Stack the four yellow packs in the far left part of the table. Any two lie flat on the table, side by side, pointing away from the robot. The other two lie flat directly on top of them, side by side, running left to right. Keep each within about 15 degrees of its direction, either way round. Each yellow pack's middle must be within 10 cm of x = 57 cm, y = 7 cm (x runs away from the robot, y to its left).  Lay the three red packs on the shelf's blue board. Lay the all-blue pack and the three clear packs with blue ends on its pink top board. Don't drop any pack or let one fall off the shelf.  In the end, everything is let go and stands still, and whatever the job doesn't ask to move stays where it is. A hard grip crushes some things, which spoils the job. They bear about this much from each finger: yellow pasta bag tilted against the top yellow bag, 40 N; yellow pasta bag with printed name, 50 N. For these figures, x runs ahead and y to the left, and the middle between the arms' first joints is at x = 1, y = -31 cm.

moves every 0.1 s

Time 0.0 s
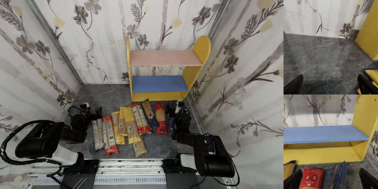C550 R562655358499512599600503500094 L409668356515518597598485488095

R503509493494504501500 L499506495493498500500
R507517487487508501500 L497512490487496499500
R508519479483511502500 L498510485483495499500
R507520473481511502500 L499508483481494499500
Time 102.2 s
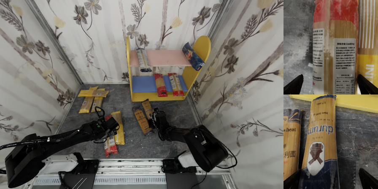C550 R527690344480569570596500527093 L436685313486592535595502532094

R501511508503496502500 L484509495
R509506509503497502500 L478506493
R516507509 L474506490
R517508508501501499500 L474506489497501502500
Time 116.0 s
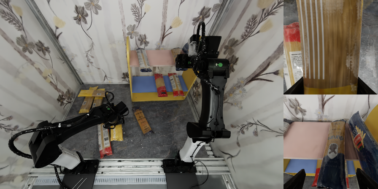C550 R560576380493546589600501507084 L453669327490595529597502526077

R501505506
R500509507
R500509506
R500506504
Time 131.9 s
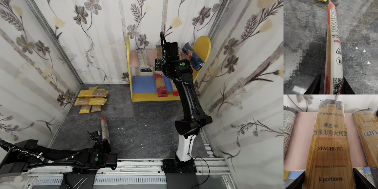C550 R534591391503553585600495499070 L437677296485569571593486533033

R485513512497491505490 L494425506503502509467
R486504508500491505490 L512426518507505507490
R486503509500491505490 L527432527510507505490
R486503509500491505525 L543447535511514508490
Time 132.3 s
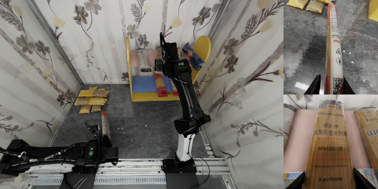C550 R534592392503554584600495499070 L443660299487571569594488531033

R486503508500491505525 L556458540512520512490
R486503508500491505522 L563462545513522510490
R487520505494491502500 L569460548515520506490
R489522499492491500500 L574455551517519502490
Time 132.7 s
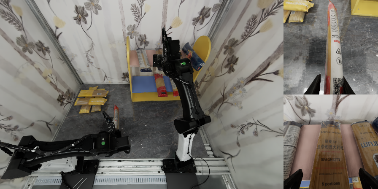C550 R534585393502545589600499499093 L459656307492571570599500511033

R489513494494492500500 L577452552517518501490
R490495477497492501500 L580451554518517499490
R492478461500492501500 L581449555518516498490
R492475456500492501500 L574451552517513496490
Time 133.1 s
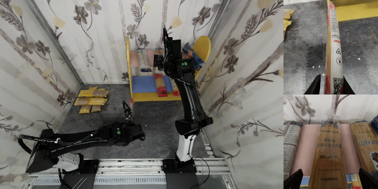C550 R535581390501543590600499499093 L480652320500568573599508492033

R491480459499492501500 L566451548515510494490
R487498474496492500500 L550455538514505491490
R486515489492492499500 L537457530513501489490
R485524497490492498500 L524460522512499488490
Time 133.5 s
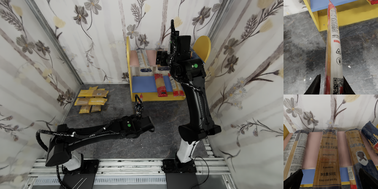C550 R535571381500536593600501500093 L492650327504566575598512484033

R485526499490492498500 L518461519512497487490
R485524499490493499500 L515462517512497487490
R485524499491492499500 L515462517512496486490
R485524500491492499500 L515462517512496486490
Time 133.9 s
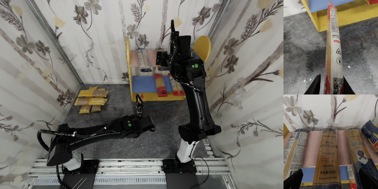C550 R535572381499538592600501501093 L492650327504566575598513483033

R485524501491493499500 L515462517512496486490
R488517500494494499500 L514464516511496487490
R492511501496496499500 L512470514510497489490
R496507503498498500500 L507478511509497492490
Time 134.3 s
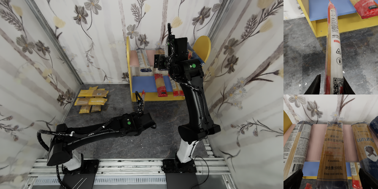C550 R532577380495544590600500506093 L496643330509562578599505485033

R499504502 L503487507506497495490
R500501502 L501492504504498497490
R501500502 L500495502
R501496501 L500496500
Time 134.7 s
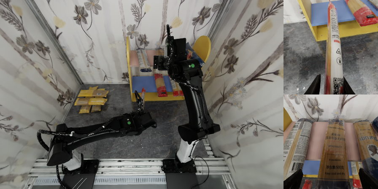C550 R532578381494545589600500507093 L496641332509558581599504487033

R501496501 L500498499
R502496501
R502496501
R501496501
R501496501
R501497501
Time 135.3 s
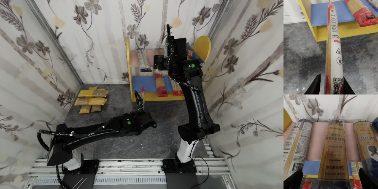C550 R531578381494545589600500507093 L496641332509558581599503487033

R501498501
hold
hold
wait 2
R503503489497501499500 L494497507501503510490
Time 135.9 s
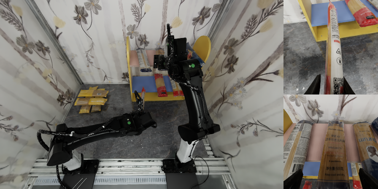C550 R532577381494544590600500506093 L496641332509558581599503487033

R505505478494502499500 L489495515503505521490
R507505452490502499500 L487492530505507529490
R507503427487501500500 L487492544506507534490
R510502415489500501500 L495503561504506529490
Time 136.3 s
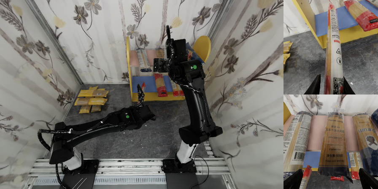C550 R532579372495551586600499506093 L493634340503554584596521483033

R515503415492499501500 L503515571501505524490
R521516433494499501500 L509524575497504517490
R521526453496499500500 L515525575496503511490
R522538470497498500500 L519522567495504506490
